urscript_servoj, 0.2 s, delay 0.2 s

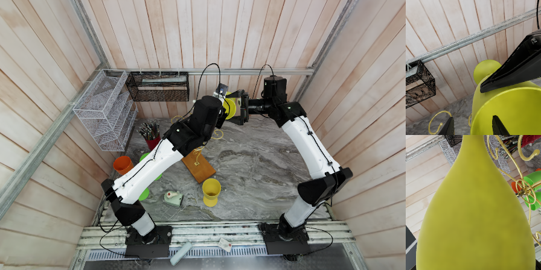R joints 20 99 115 -39 -56 97, 365 -30 447, 21 95 -22, -48 -10 -87, 80. L joints -51 93 111 -34 -32 6, 361 9 466, 93 -29 -23, -34 -90 -25, 35. Camera -124 66 882, 63 -1 -78, -2 -100 0
servoj([0.3435, 1.7269, 2.0050, -0.6765, -0.9736, 1.6953]) # right
rq_move(34) # right
servoj([-0.8815, 1.6279, 1.9410, -0.5909, -0.5643, 0.1077]) # left
rq_move(158) # left

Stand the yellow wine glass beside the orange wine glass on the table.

rq_move(61) # right
servoj([-0.8789, 1.6268, 1.9367, -0.5654, -0.5696, 0.1165]) # left
rq_move(204) # left
